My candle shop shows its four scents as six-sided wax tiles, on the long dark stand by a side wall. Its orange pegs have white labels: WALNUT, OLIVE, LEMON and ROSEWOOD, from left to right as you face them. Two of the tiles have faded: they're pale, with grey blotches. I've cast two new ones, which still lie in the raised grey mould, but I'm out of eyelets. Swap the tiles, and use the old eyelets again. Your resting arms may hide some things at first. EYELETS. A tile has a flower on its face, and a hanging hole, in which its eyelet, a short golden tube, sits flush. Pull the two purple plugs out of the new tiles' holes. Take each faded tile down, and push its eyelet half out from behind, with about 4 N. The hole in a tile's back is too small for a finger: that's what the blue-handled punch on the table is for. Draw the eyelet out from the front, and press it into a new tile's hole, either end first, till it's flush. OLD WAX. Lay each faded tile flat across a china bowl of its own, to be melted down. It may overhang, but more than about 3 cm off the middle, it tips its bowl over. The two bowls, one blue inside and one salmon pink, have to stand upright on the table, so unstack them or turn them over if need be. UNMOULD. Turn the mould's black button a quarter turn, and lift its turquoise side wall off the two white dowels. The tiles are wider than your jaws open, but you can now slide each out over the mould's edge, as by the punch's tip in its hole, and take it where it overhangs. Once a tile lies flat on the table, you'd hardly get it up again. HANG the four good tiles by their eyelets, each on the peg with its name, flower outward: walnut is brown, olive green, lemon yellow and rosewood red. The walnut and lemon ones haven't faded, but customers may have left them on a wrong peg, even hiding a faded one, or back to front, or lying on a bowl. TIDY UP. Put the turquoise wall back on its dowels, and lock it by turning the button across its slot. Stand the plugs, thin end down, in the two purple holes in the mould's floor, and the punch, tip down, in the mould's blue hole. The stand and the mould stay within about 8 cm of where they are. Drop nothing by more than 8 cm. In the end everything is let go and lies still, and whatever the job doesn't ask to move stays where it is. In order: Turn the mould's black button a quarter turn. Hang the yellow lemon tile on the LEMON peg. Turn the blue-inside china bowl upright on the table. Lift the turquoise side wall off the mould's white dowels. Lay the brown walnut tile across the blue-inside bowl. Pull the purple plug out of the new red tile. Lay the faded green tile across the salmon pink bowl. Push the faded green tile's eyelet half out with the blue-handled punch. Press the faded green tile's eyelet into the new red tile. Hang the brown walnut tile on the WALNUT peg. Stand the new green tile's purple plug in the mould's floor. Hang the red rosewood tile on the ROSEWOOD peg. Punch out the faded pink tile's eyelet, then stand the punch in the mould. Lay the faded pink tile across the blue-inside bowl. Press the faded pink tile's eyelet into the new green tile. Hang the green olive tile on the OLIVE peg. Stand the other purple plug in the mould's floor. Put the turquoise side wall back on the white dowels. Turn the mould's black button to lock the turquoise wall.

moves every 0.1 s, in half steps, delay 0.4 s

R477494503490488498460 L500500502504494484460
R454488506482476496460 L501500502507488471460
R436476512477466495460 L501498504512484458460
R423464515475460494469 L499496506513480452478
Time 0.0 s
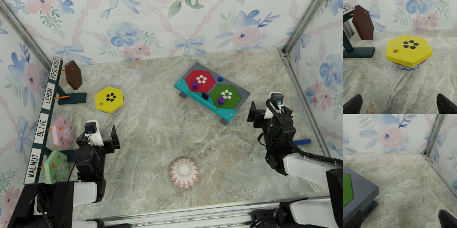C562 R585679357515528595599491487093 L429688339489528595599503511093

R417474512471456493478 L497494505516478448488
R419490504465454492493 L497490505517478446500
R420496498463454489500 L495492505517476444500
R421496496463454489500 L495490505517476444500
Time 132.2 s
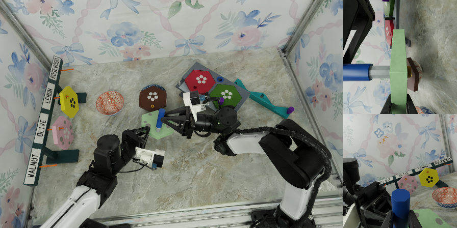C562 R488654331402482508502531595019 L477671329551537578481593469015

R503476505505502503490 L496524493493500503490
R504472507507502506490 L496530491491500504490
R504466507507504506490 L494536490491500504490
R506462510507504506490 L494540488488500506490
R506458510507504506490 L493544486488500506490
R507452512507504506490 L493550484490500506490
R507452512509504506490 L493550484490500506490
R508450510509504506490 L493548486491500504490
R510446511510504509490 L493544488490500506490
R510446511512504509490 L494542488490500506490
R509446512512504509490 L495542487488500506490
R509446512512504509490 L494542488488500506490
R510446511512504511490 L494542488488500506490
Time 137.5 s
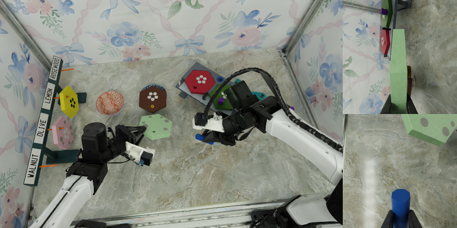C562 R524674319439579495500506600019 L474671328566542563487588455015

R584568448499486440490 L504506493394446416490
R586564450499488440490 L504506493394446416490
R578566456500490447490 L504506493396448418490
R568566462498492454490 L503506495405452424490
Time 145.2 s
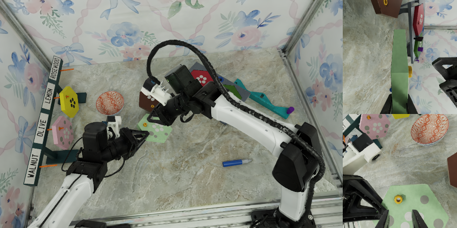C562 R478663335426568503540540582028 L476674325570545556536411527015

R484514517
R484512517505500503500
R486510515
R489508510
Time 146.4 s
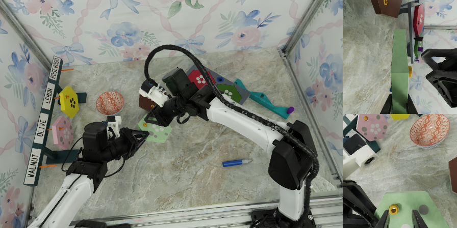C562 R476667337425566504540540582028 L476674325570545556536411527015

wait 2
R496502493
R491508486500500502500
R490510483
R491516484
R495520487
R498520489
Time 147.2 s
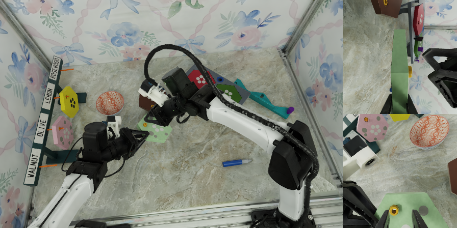C562 R475666337425566504540540583028 L476674325570545556536411527015

R498520491
R498524491
R502520492
R503518495
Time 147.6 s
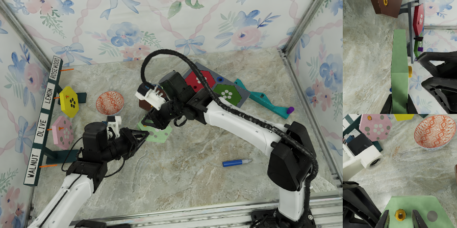C562 R473667335424565504538539584028 L476674325570545556536411527015

R505516495
R505514497
R507516496
R507516496
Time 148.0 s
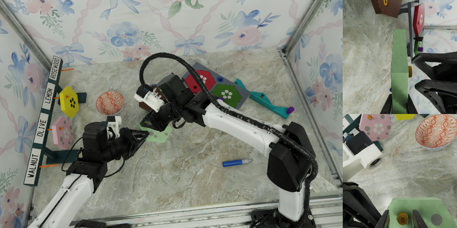C562 R472669334424565504538539584028 L476674325570545556536411527015

R505512495
R502502499
hold
hold
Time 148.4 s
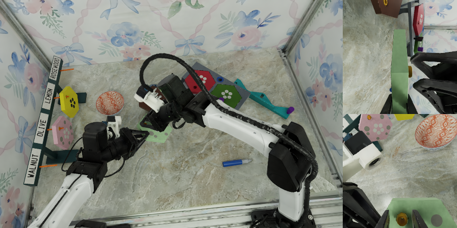C562 R472670334424565505539539584028 L476674325570545556536411527015

hold
hold
hold
hold
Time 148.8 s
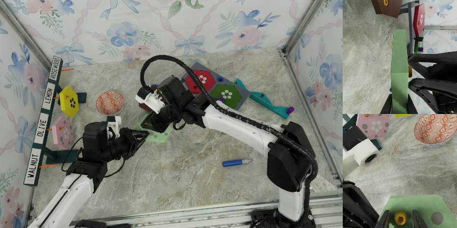C562 R472671333425566504540540583028 L476674325570545556536411527015

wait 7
R502498499500500502472
R502498499500500502472
R500498500500500502488
R500498500500500500489
R500498500500500500489
hold
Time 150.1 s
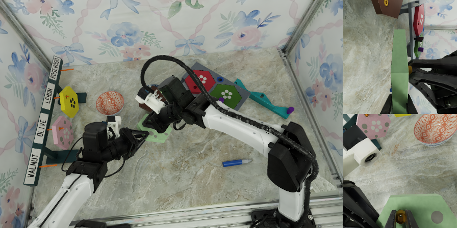C562 R472671333425566504540540583012 L476674325570545556536411527015

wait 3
R499488504501500502490 L497510497496498501490
R498476510505500505490 L495520495491498502490
R499466514506502508490 L492530490487496503490
R496456516508502510490 L491540488483494504490
R496452516508502510490 L489542487483496504490
R499448514508500510490 L489544487483496504490
R500442516510500511490 L487546485483496504490
R502436519510500511490 L485548484483494504490
R504430519510500511490 L485548484483494504490
R504432519510500511490 L489544485485494505490
R503450513506498508490 L495534487487498503490
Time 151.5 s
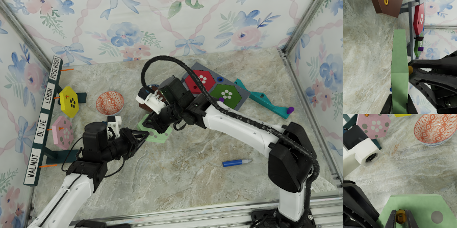C562 R473671333425566504540540583012 L476674325570545555536411527015

R507470506501496502490 L494528488489498504490
R510480502499496498490 L497528487489498504490
R514480501497494497490 L496526489489498502490
R512482503497494497490 L498520491491500502490
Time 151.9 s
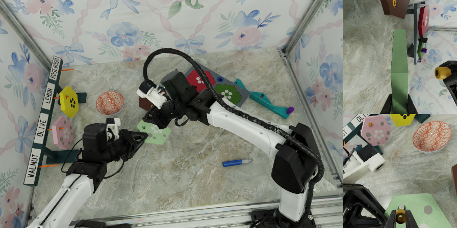C562 R474664335423563507540539583012 L474677325569547555536412530015

R508486502 L499510494
R501492502
R498494501
R495492503 L500494502
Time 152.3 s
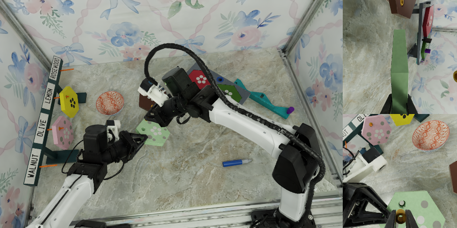C562 R476662335424565506541540582012 L474679324568550554537413533015

R493490504 L501494502
R492492506 L501494502
R495500505 L501494502
R497508503 L500494502
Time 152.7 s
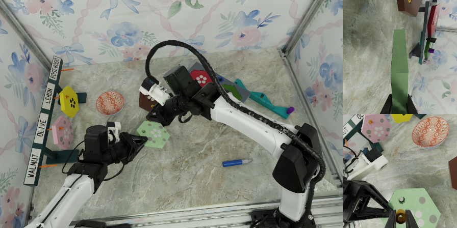C562 R477662335425566504541541582012 L474681323568551553537414535015

R500512502 L501494502
R500514502 L501494502
R500514502 L501494502
R500512502 L501494502
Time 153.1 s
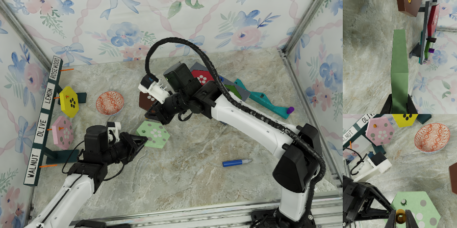C562 R476659335424564504538540583012 L474681323568551553538414535015

R500510502 L500494502
R500506502 L500494502
L500496502
L500496502
L501496502
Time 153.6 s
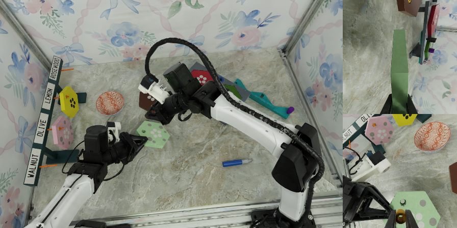C562 R476660335424565504538540583012 L474681323568551553538414535015

R519504523503508497490 L492490506504488499490
R539508546504514491490 L485486511509478498490
R554512566507520487490 L478484513511470496490
R565514575508524483490 L476490513509464496490
R565514575508524481490 L474498515505462495490
R561512572509522479490 L476500517505460495490
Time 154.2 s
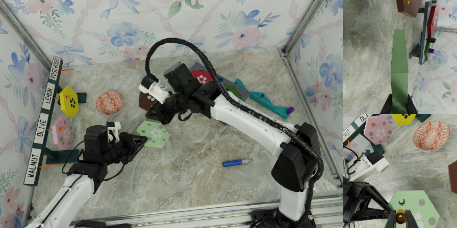C562 R477660337424565504539540583012 L473680323567551555537414535015

R561512572509522479490 L473498520507460496490
R563514572509522479490 L470496522507458496490
R568514571509524479490 L470494524509458496490
R568514571509524479490 L469492526511456496490
